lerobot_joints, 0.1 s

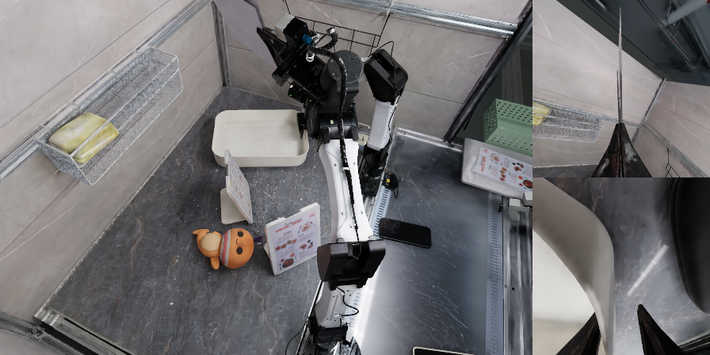R joints -15 97 58 -50 -4 50, 280 -367 45, 3 7 -100, -90 -42 -6, 44. L joints -61 100 120 11 -46 -6, 313 -23 635, 91 -19 37, -35 -82 46, 2. Camera 75 510 955, 24 -55 -80, -92 -40 0
{"right_j1.pos": -14.9, "right_j2.pos": 96.8, "right_j3.pos": 57.9, "right_j4.pos": -50.1, "right_j5.pos": -4.3, "right_j6.pos": 49.5, "right_grip.pos": 47, "left_j1.pos": -61.1, "left_j2.pos": 100.3, "left_j3.pos": 120.3, "left_j4.pos": 11.0, "left_j5.pos": -45.5, "left_j6.pos": -6.1, "left_grip.pos": 2}

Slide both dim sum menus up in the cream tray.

{"right_j1.pos": -15.4, "right_j2.pos": 95.3, "right_j3.pos": 63.2, "right_j4.pos": -56.4, "right_j5.pos": -3.8, "right_j6.pos": 50.2, "right_grip.pos": 48, "left_j1.pos": -61.1, "left_j2.pos": 100.3, "left_j3.pos": 120.3, "left_j4.pos": 11.0, "left_j5.pos": -45.5, "left_j6.pos": -6.1, "left_grip.pos": 0}
